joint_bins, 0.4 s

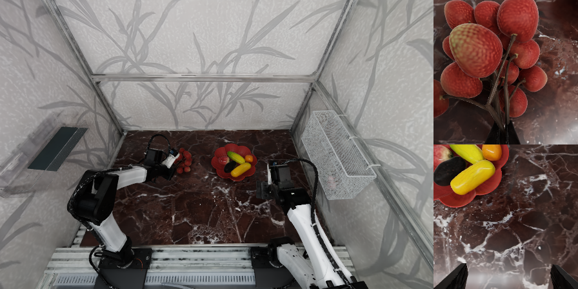R joints 8 51 45 -50 5 7, 237 -287 170, 56 -1 -83, -2 -100 0, 84. L joints -14 102 52 -3 12 16, 403 166 55, 53 -35 -77, -56 -83 0, 7. Camera -128 -59 888, 65 -1 -76, 0 -100 1

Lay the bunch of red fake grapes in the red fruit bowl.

128 128 128 128 128 128 229 115 107 144 92 122 120 0
